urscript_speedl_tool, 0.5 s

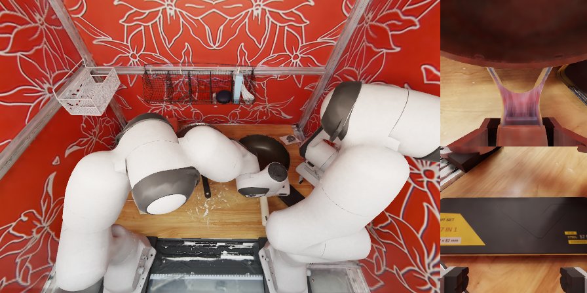R 426 806 383, -30 92 -24, -62 0 79, 78. L 199 806 360, 2 98 18, 100 0 -8, 29. Camera 876, 0 78 62, 100 0 0

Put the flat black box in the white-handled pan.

speedl(in_tool([0.001, 0.001, -0.001, 0.00, 0.01, 0.00]), a=5) # right
rq_move(0) # right
speedl(in_tool([0.000, 0.000, 0.000, 0.00, 0.00, 0.00]), a=5) # left
rq_move(255) # left
